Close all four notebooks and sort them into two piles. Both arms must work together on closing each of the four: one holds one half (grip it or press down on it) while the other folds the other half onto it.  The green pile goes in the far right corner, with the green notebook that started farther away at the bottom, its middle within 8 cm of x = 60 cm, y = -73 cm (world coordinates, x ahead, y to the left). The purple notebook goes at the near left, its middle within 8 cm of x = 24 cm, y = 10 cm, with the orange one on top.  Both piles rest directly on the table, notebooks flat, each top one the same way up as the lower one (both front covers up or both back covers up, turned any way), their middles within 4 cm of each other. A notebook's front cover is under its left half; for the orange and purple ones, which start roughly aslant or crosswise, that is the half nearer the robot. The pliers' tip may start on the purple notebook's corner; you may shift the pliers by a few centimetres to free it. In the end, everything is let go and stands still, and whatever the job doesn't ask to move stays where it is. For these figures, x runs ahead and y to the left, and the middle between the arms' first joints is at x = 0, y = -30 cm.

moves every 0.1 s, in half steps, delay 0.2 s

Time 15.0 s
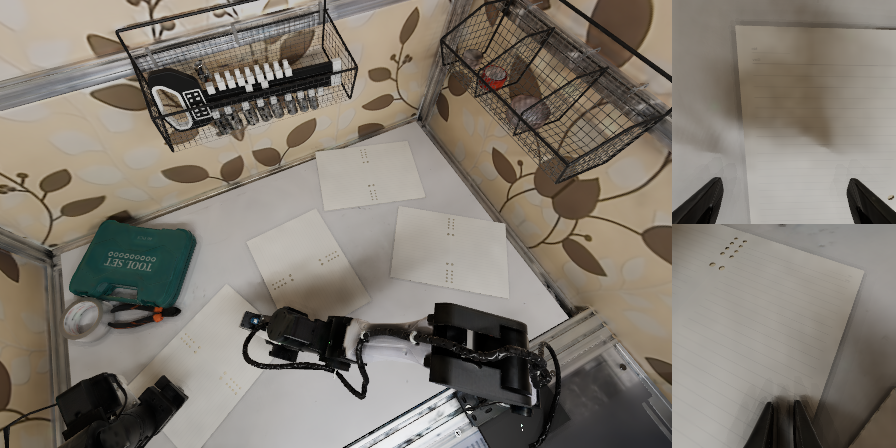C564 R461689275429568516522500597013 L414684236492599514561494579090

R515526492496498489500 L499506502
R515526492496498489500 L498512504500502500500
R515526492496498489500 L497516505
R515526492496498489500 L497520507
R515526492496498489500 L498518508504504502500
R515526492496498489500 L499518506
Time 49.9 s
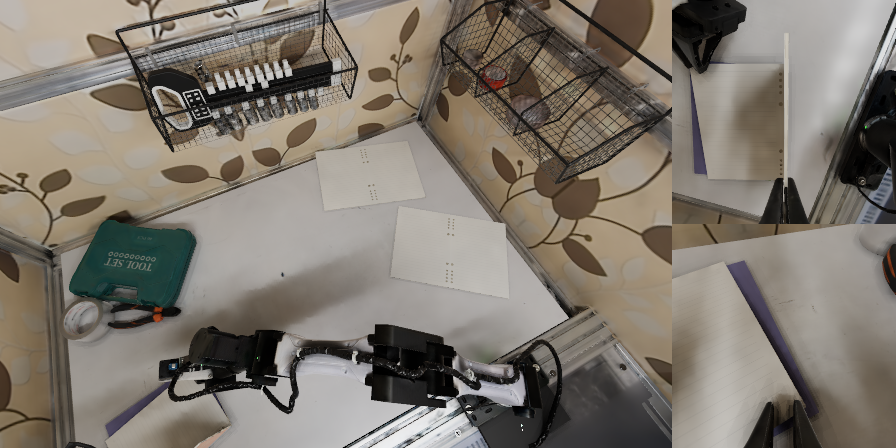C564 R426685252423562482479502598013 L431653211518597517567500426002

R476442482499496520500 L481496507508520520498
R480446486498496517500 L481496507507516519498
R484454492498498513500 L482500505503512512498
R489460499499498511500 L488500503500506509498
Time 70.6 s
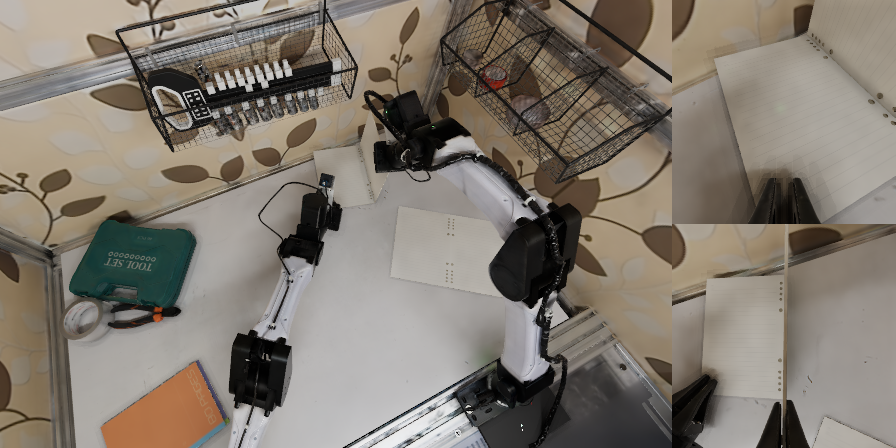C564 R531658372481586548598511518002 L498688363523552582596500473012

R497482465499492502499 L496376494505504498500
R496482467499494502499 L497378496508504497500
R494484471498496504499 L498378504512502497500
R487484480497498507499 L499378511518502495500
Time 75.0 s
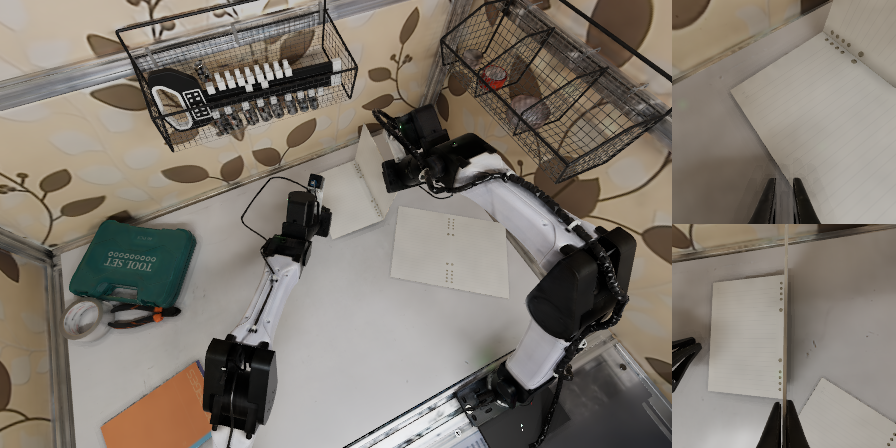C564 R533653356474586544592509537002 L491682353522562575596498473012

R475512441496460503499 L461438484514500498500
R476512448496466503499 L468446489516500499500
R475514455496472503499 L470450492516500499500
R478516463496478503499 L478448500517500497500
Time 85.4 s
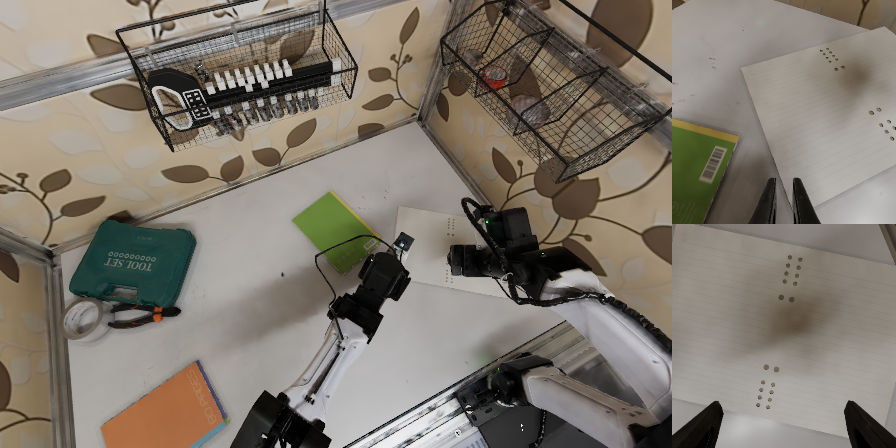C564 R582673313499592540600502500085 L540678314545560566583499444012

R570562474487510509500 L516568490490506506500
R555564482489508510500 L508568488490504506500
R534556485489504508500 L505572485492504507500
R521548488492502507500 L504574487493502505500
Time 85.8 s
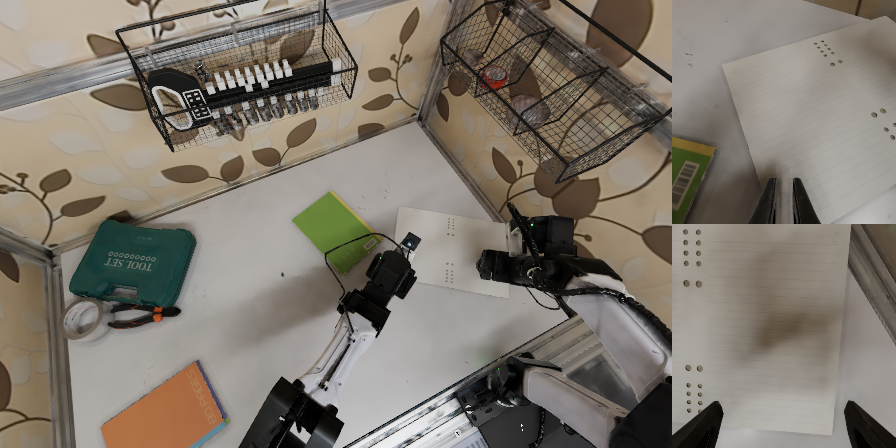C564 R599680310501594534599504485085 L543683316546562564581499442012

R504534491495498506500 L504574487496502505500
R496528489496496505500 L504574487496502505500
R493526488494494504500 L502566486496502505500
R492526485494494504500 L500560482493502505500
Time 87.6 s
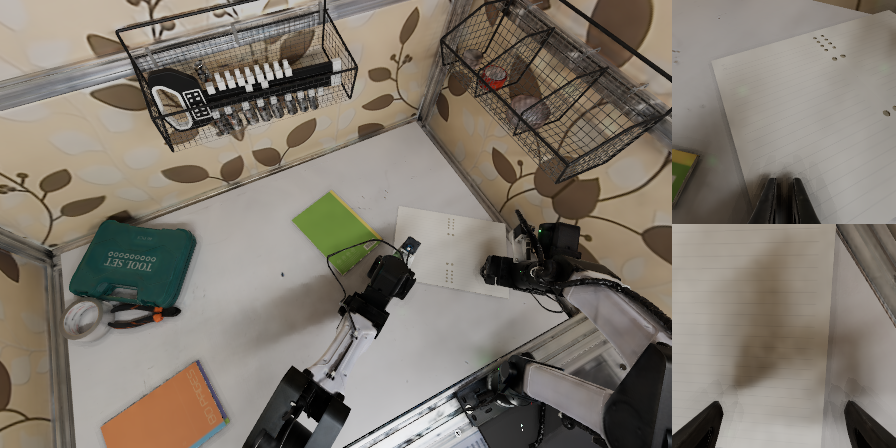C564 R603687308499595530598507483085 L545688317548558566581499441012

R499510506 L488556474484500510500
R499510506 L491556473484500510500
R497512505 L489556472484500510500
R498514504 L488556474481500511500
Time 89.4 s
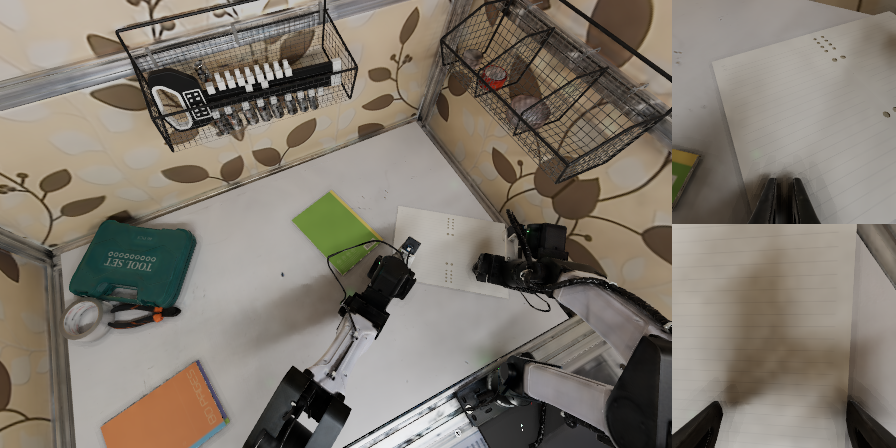C564 R600689311499594534598509480085 L545688318548557567581500441012

R455486492496496522500 L491554473482502509500
R455476492497494525500 L491554473482502509500
R455458492499494530500 L491554473482502509500
R458440495501494534500 L491554473482502509500
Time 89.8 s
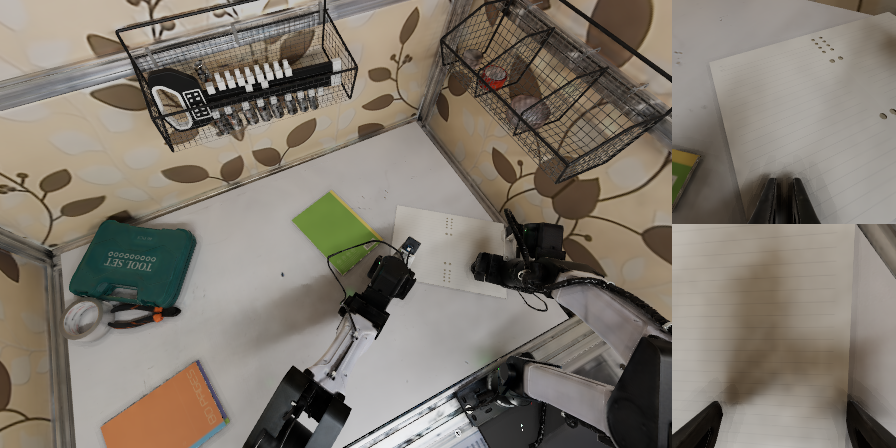C564 R599689311498594533597510479085 L545688318548557567581500442012

R461418503506496534500 L491554473482502509500
R457408506506494534500 L491554473482502509500
R450402507508492535500 L491554473482502509500
R444400506507492537500 L491554473482502509500
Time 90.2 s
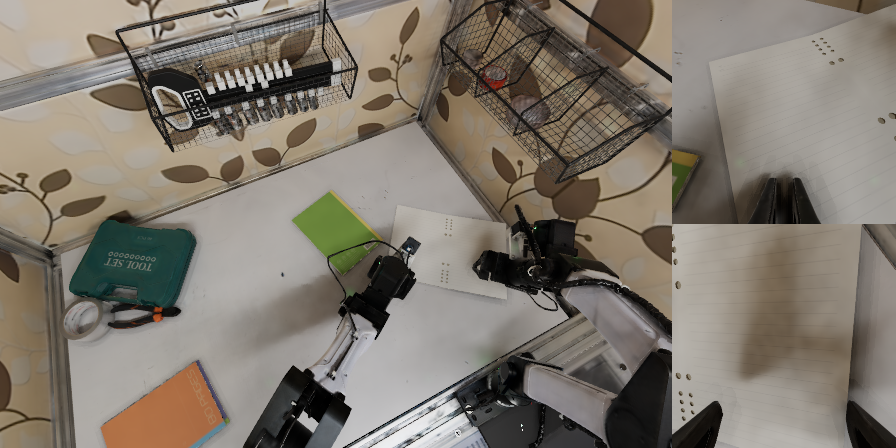C564 R597683309490594532596518477085 L545688318548557567581500442012

R437404505507492537487 L491554473482502509500
R434410504505494536487 L491554473482502509500
R431424500502496528475 L491554473482502509500
R434434499498496517481 L491554473482502509500
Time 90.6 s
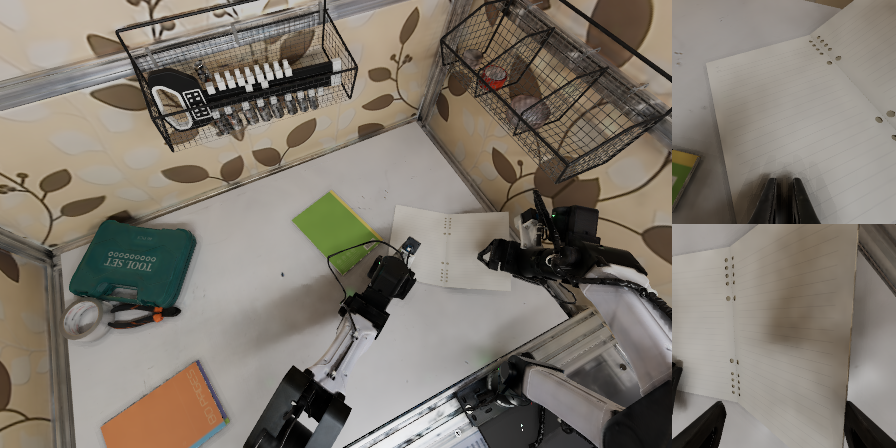C564 R593670312479591536594529480077 L545688318548557567581500442012

R441448498497498501470 L491554473482502509500
R455460501495502491479 L491554473482502509500
R469470500497506483489 L491554473482502509500
R487476500497510483500 L491554473482502509500
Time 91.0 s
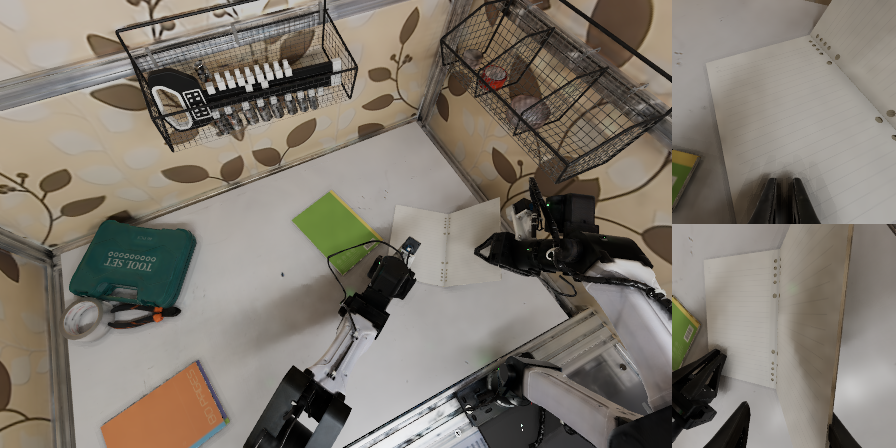C564 R584663313472590534592535484041 L545688318548557567581500442012

R495478502498510481479 L491554473482502509500
R496478503499510479479 L491554473482502509500
R493478505498508477489 L491554473482502509500
R494482508497508479500 L491554473482502509500
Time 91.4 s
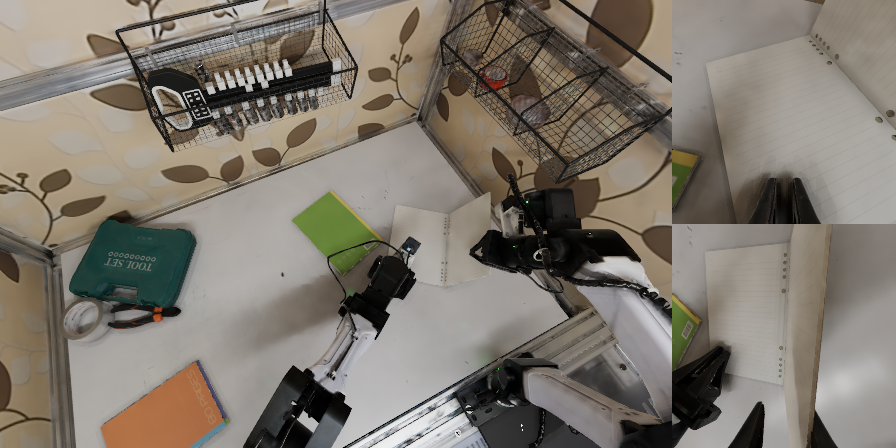C564 R579661312478592532595528484021 L545688318548557567581500442012

R497480516501506476486 L491554473481502511500
R500482513501508474486 L491554473482502509500
R504484506502508479500 L491554473482502509500
R507486503502506483500 L491554473481502511500
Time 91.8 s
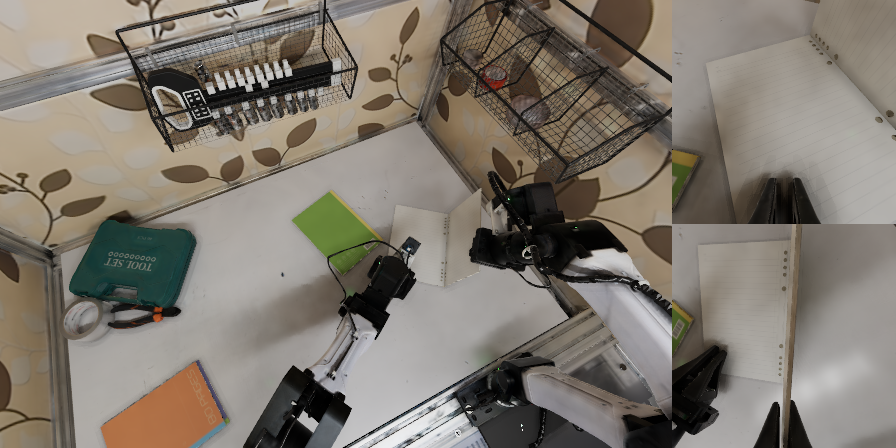C564 R577660313488595529597518483002 L545688318548557567581500442012

R513486502503504488500 L491554473481502511500
R513486502503504490500 L489554472481502511500
R512486503503504490499 L489554472481502511500
R512486503503504490499 L489554472481502511500
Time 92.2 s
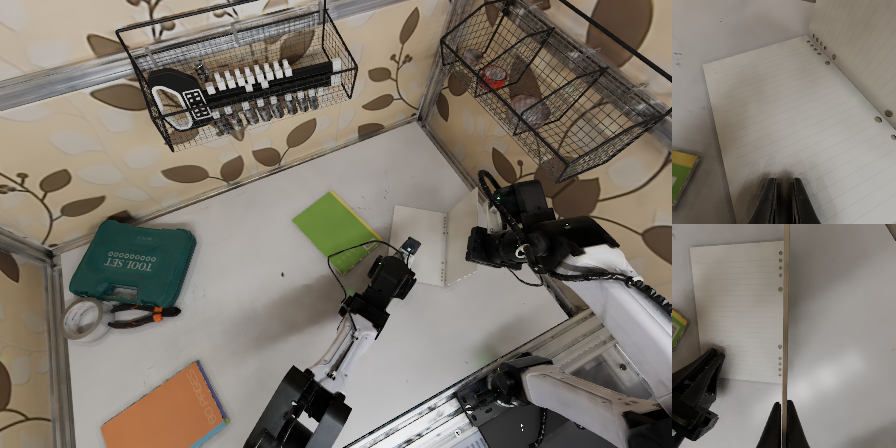C564 R576660313491595529597515482002 L545688318548557567581500441012

R512486503503502490499 L488554474481502511500
R511488505503502493499 L485554475481500511500
R510490507505500494499 L483554476481500511500
R507492508504500495499 L479554479481498511500
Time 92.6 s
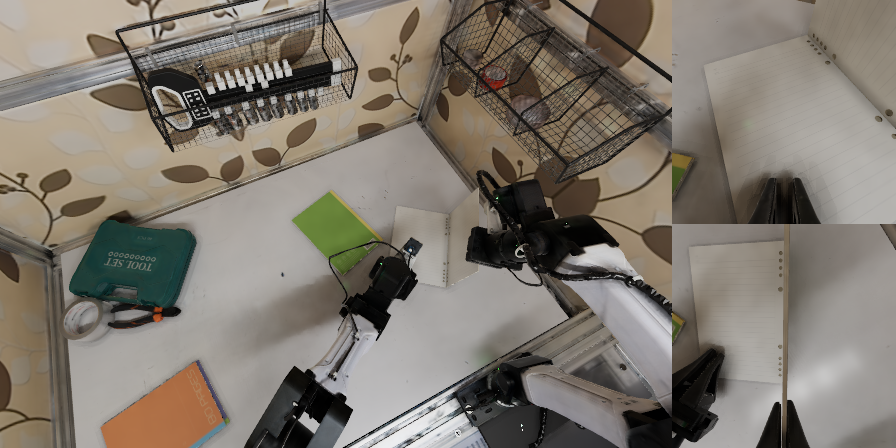C564 R577660312493596528597513481002 L547688317549556566580500440012

R505492507 L479554479481498511500
R505492509 L478554481481498511500
R503494508 L476556480483498512500
R503496508 L476554482483498512500
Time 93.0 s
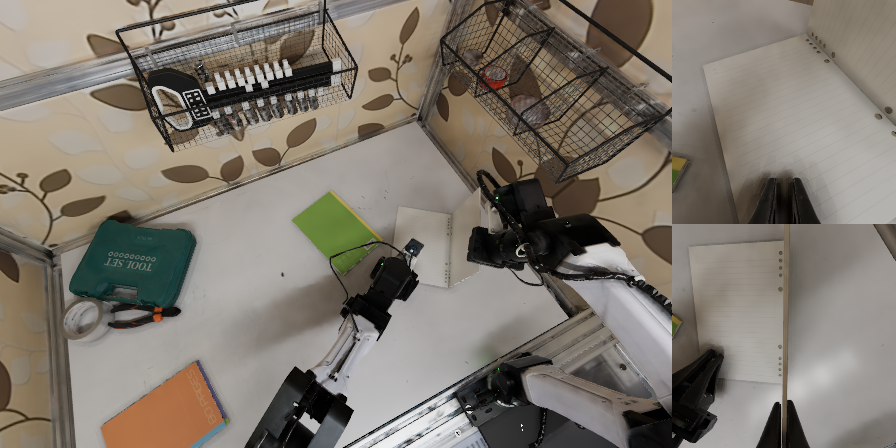C564 R577659312494596528598511481002 L547688317550556566580499440012

R503496508 L476554482483496512500
R503496508 L476554482483496512500
R503496508 L476554482483496512500
R503496508 L476554482483498512500
R501496507 L476554482483498512500
R501496507 L476554482483498512500
R501496507 L476554482482496514500
R501496507 L476554482482496514500
R499496506 L476554482482496514500
R499496506 L476554482482496514500
R499496506 L476554482481498511500
R499496506 L489512490481498511500
R499496506 L503470499483496512500
R503490499 L505446494483496512500
R503486490503498504499 L504428487489496508500
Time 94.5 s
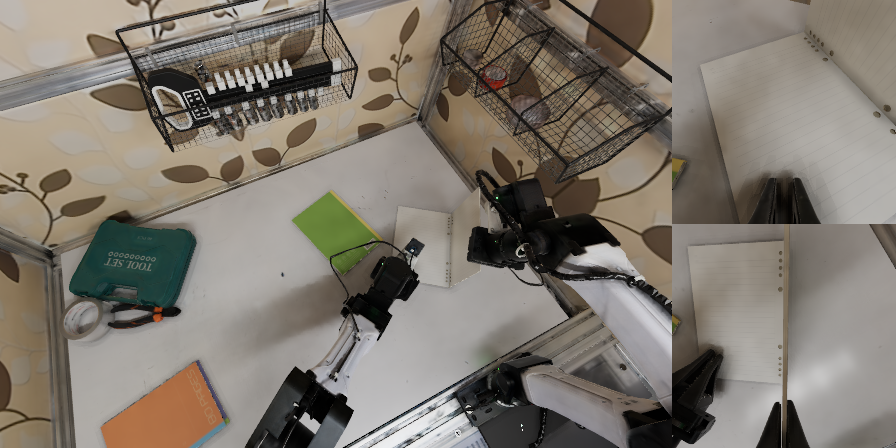C564 R577659312496596529598510482002 L548688317550558564580499439012

R505482467498492508499 L511410477496494503500
R508480451495488511499 L516390468501492498500
R513486431490480511499 L524370451506492496500
R509496413484472510499 L527348444511490492500
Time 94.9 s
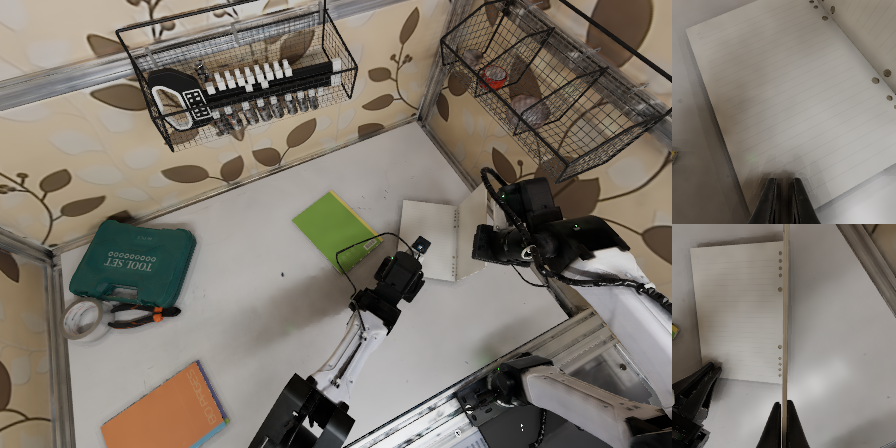C564 R581654313499593537598507483002 L549687312544569557580499440012

R495510395477460511499 L523322449520486485500
R487516389473456514499 L519304456527484480500
R473516391474454516499 L504318464531482477500
R456518394472450517499 L492338470532482475500
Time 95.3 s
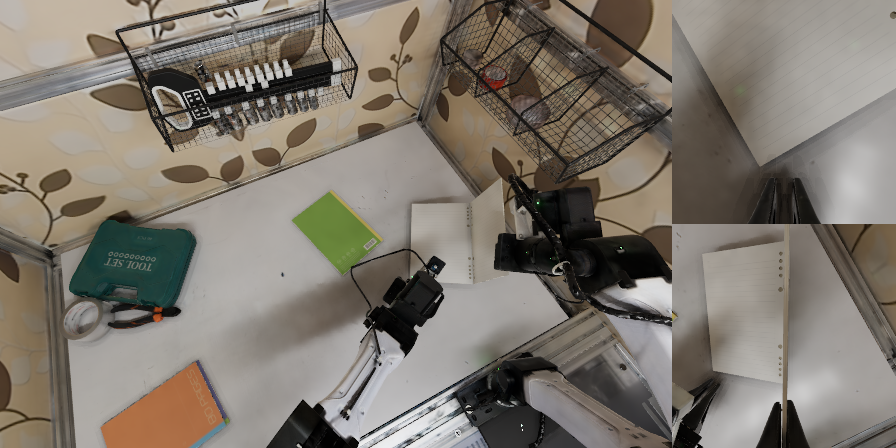C564 R586649307499592540600504493002 L552686297539576552579500439012

R432524401467444517499 L477360478530482475500
R421524406464442518499 L471368486531482473500
R406520419466436519499 L466362497534482470500
R399510429468436520499 L463356502538482467500
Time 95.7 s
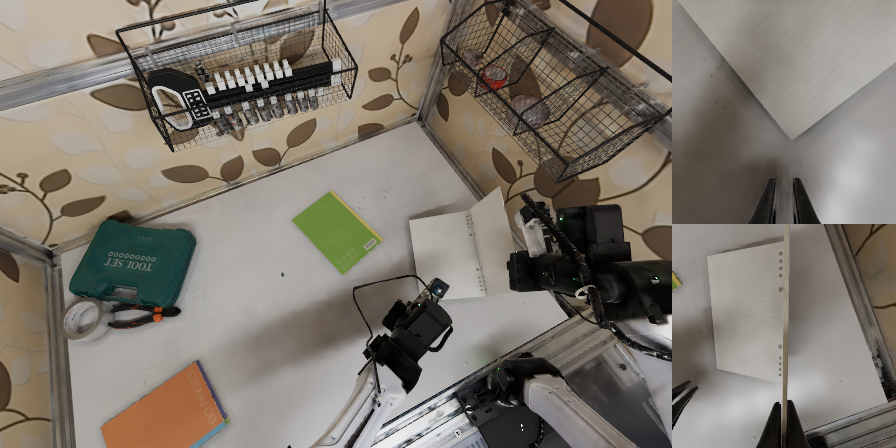C564 R585646298495592539599499514002 L546682283534578552582503443012

R391508441471434519499 L455352510539482465500
R384514446469434518499 L448354515539482465500
R374524452466438515499 L430360526538482467500
R365526457466442515499 L411366537538480467500
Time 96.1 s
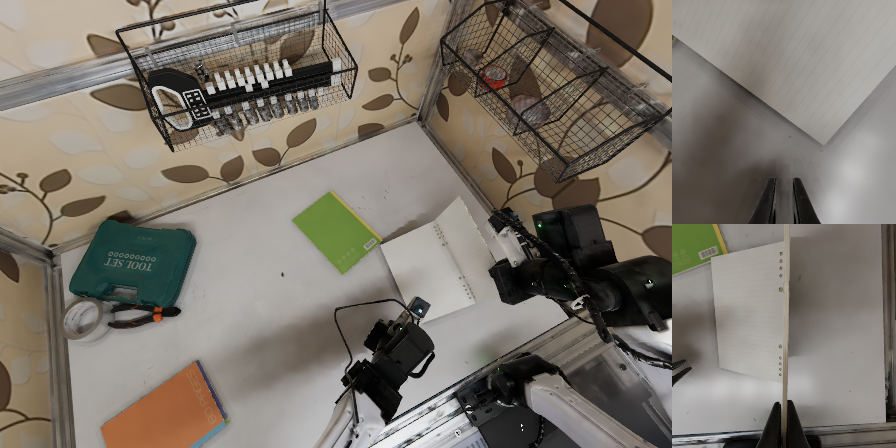C564 R575644296486593535592498540002 L537681276532577555584504446012

R356524472471460515499 L386388570539480470500
R350520488472478516499 L376410591539482470500
R357518511473492514499 L382410621540488473500
R370520530474502512499 L392400637541492475500
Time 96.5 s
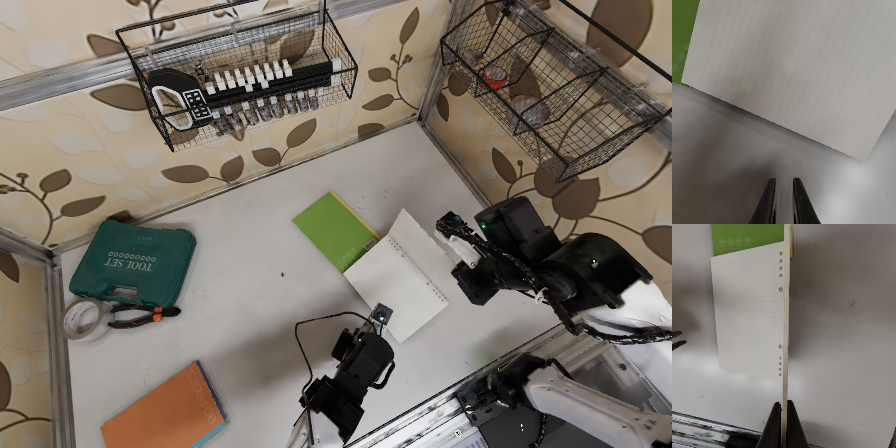C564 R553645296478594525575500566002 L514681276527576559590502456012

R392520550474504512499 L416368659544496477500
R406520557475504510499 L429354670543498481500
R425520555475500510499 L446356672541500484500
R435522551474498508499 L452368659539500488500
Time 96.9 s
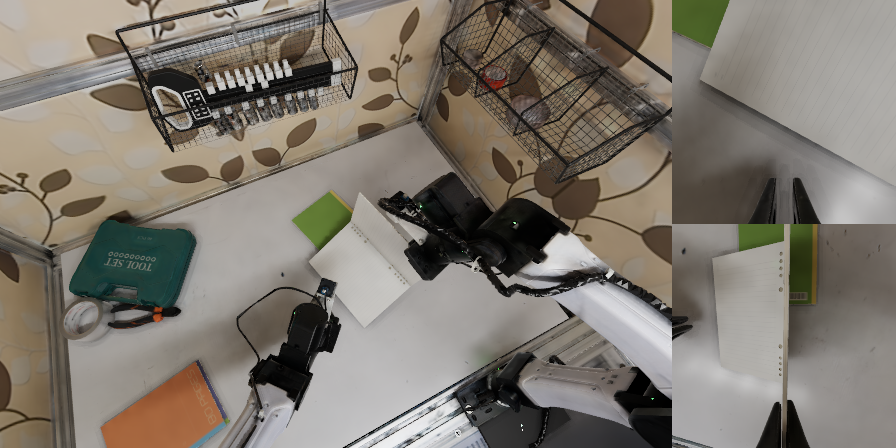C564 R535644309476594525575502566002 L494680293525573564594499465012

R453526542472498507499 L460394638533500492500
R462528537471496506499 L464412625528500493500
R474534525469494505499 L469410620527498495500
R481536520468492502499 L471402619529496494500
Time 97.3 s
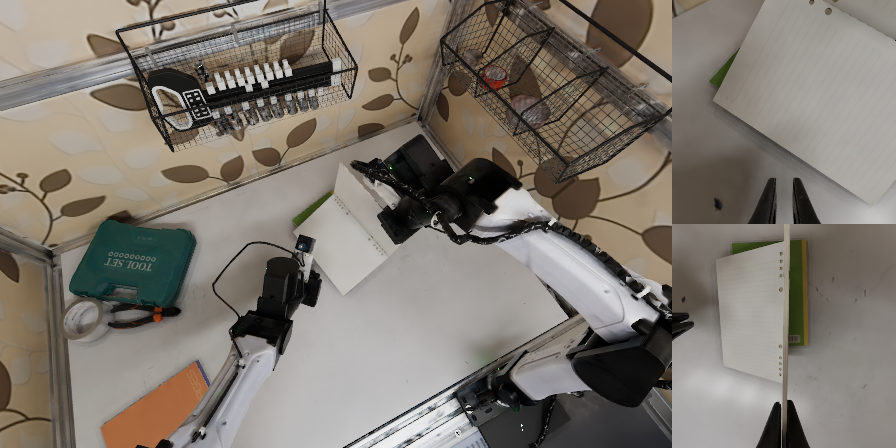C564 R527643324475592528577502564002 L486676311526569568594497467012

R488546512465490503499 L477396617531496495500
R489554508465490503499 L481396613531496495500
R495562502464488505499 L484408606531496495500
R496566498464488505499 L487418600530496497500
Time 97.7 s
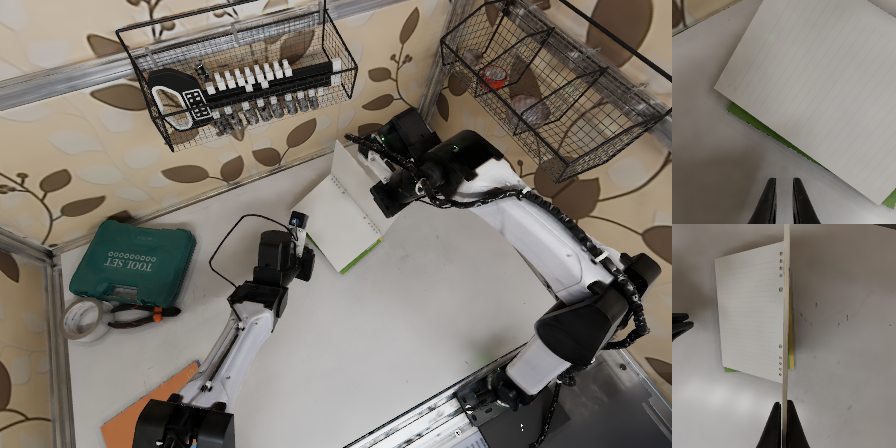C564 R525642336475592531578500562002 L483677325525569569595497469012

R496566494464488505499 L489442592529496496500
R496564494465490508499 L491460591529494496500
R496560485465490508499 L491462582529494496500
R494558480467490508499 L490456580531494495500
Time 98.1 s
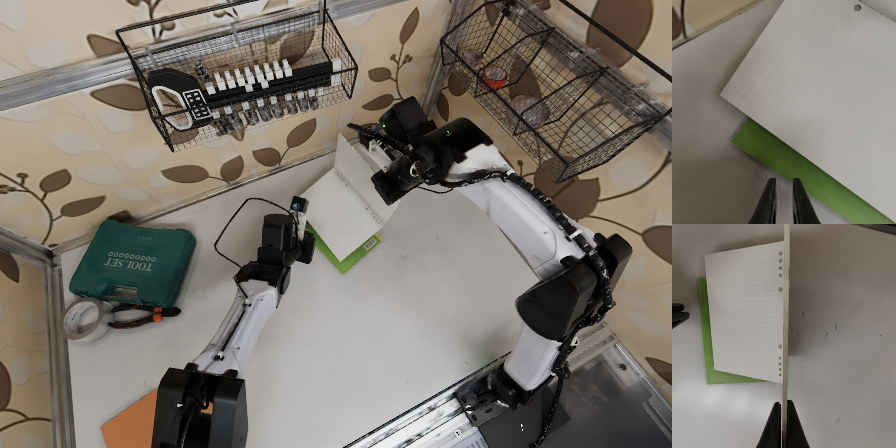C564 R527646345477593530578499563002 L483681335524568569595497470012

R492552471466490510499 L490430575536494495500
R487548467468490511499 L489430568533492496500
R483544463468490511499 L487430554529492496500
R482542458468490511499 L487430545526494497500
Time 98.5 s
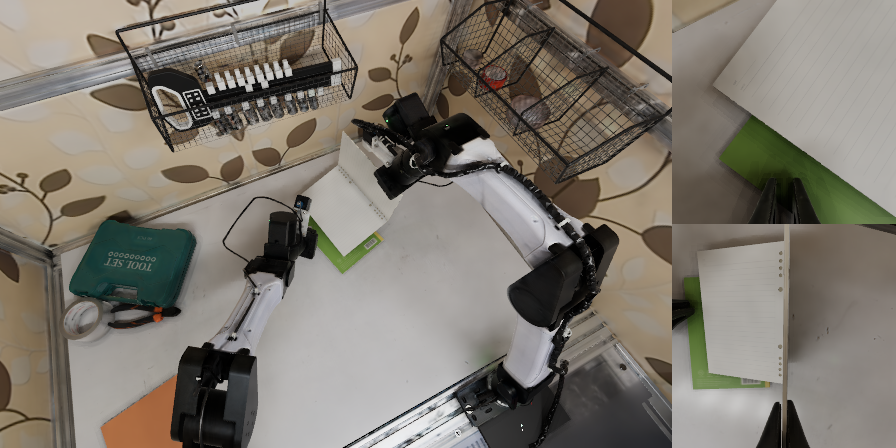C564 R530649350478593529578499563002 L484688341525566571595497470012

R479542456468490511499 L486430538523494498500
R480542455468492511499 L487430536521494497500
R480542455468492511499 L487430536521494497500
R480542455468492511499 L487430536521494497500
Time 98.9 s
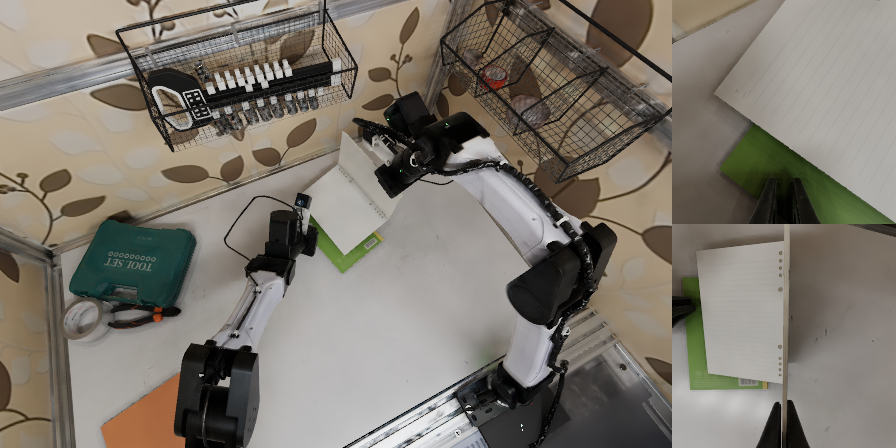C564 R530649350478593529578499563002 L484688342525565571595497470012

R482538456468492511499 L486432533521494497500
R485528457472494511499 L488434530520494496500
R486514464480494510499 L492442525517496497500
R486504473486496511499 L500452518514498498500
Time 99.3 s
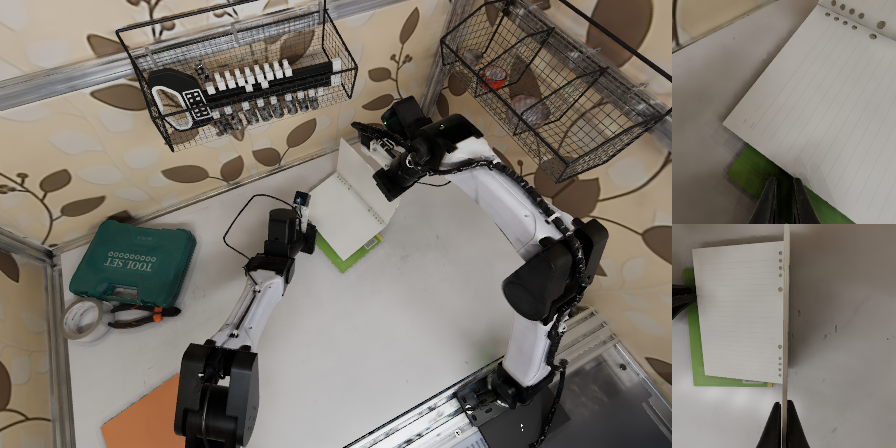C564 R529653348477595522577503564002 L483686344523564573596498471012

R486502482491496509499 L504462511512500499500
R492502489495498506499 L505472504507502499500
R496502494 L504478502
L505482498
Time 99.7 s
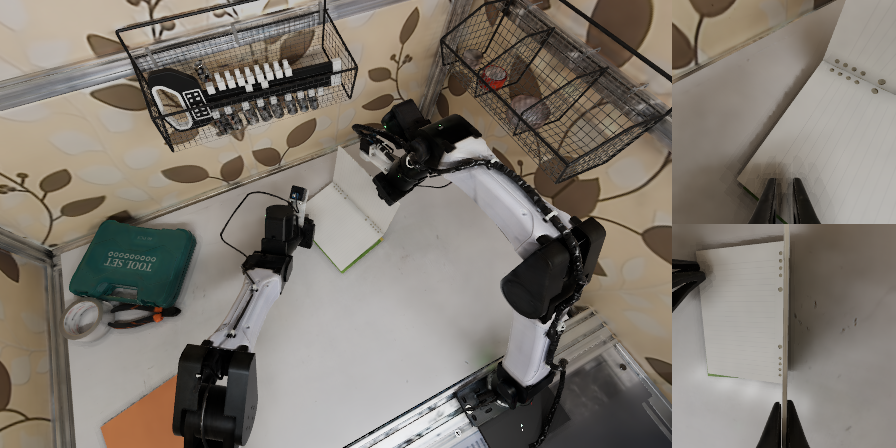C564 R528654345473595515575511565002 L482682347523559577596499473012

L504482497
R500494504 L503482499
R500494504 L503486499
R500494504 L501494498
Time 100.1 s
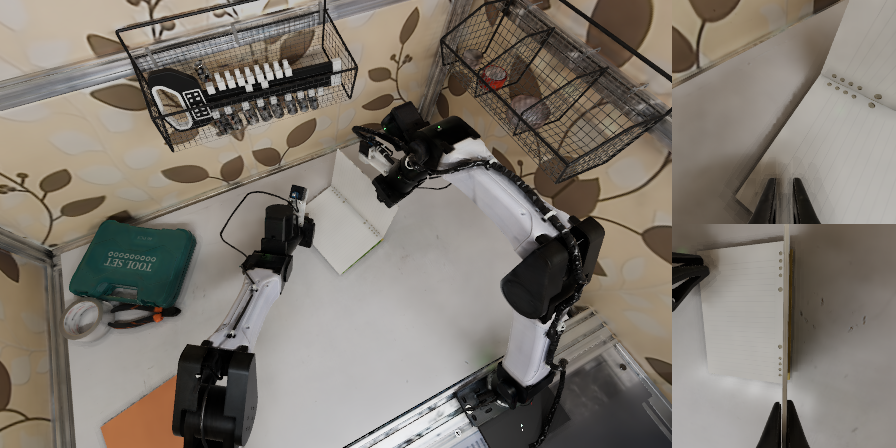C564 R527655344472595513575513565002 L482681347523559578596499473012

R500494504 L502506496
R500494504 L502510496
R500494504 L502510496
R500494504 L502510496
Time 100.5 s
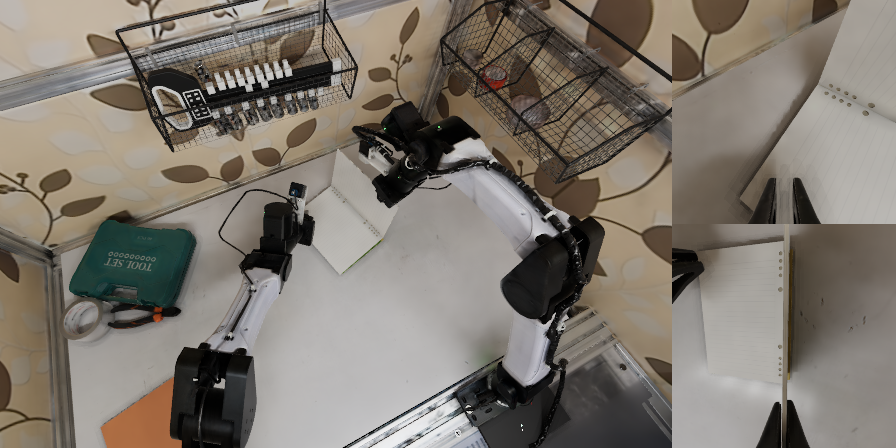C564 R527655344472595513575513565002 L482679347523557579596499473012

R500494504 L502510496
R500494504 L502510496
R500494504 L502510496
R500500504 L502524496
R500506504 L500538496
R499512502 L500554496
R501516498 L501564498
R501512498 L502568501
R501504498 L502580501
L501590498
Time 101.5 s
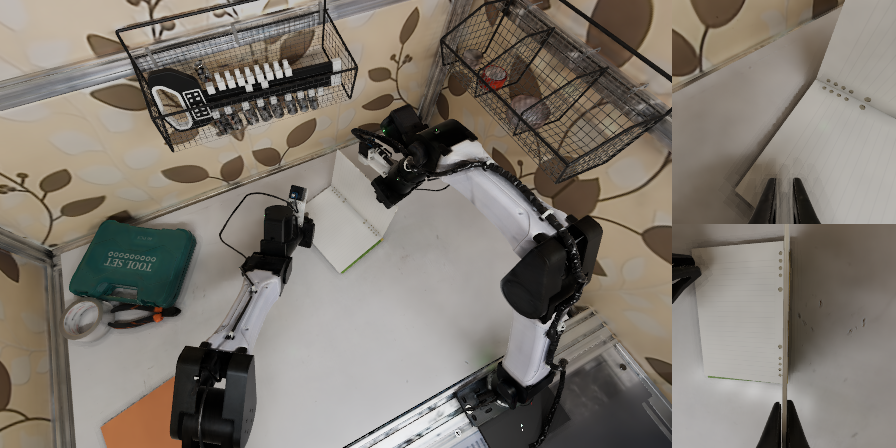C564 R527657345473595514575512565002 L482680347523557579596499473012

L500596496493500501500
R491498487509500491499 L500588496493500501500
R482498478516500481499 L500578496
R470496470526500470499 L499570493493500501500
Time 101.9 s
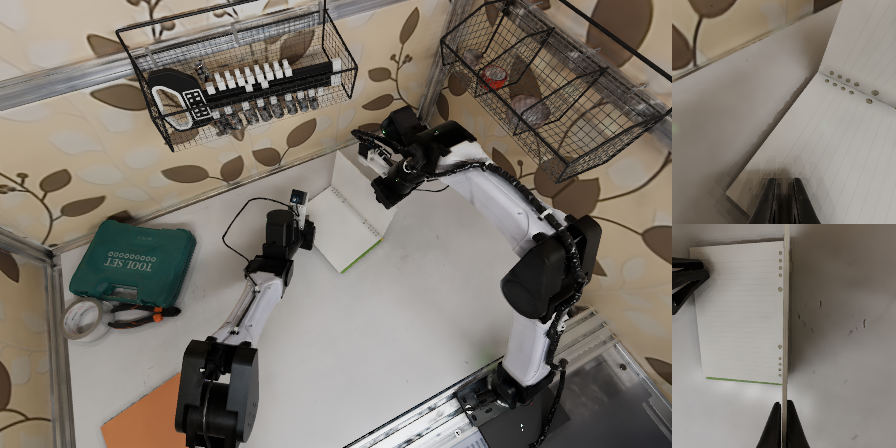C564 R527658345473595514575512565002 L482685347523556580596499473012

R457494464533498465499 L497568492493500501500
R461496466529500467515 L498570490490500502500
R474496476526504473515 L499568488490500502500
R483496485521508479529 L498568490490500502500
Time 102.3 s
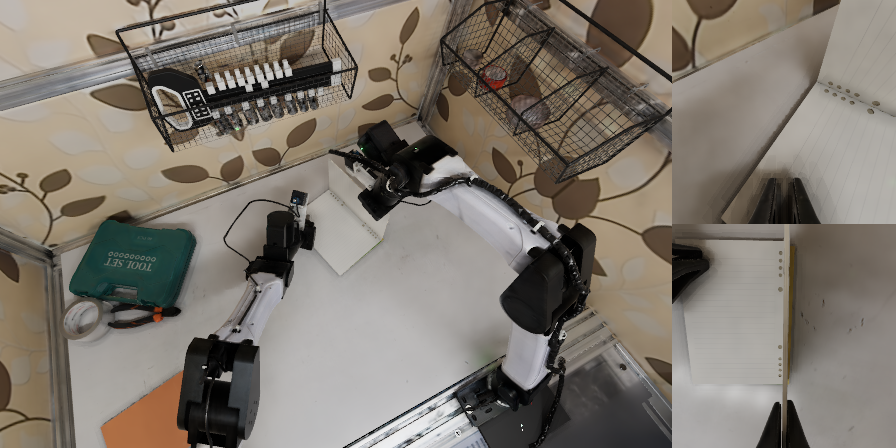C564 R520659338487596525573492568005 L482686348523555580596499473012

R488504483516508481519 L498564490490500502500
R486514478511508486526 L499562488490500502500
R483524472509506486517 L498560486488500503500
R484538472503506488525 L488530465483500503500
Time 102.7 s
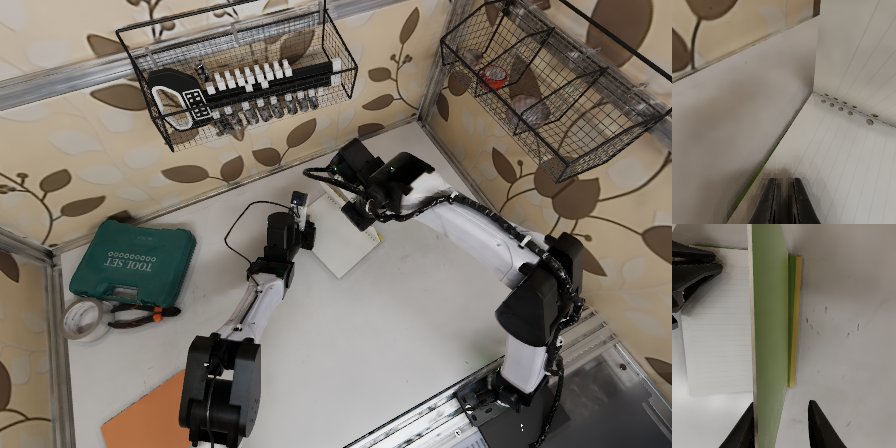C564 R516658336493594535572481566037 L482687349524553582596500472012

R487544476502506492517 L475502446481498502500
R486556478501506494523 L463490420480498504500
R483570476501504494515 L451478403479496503500
R475582473501504494508 L438464394483494503500
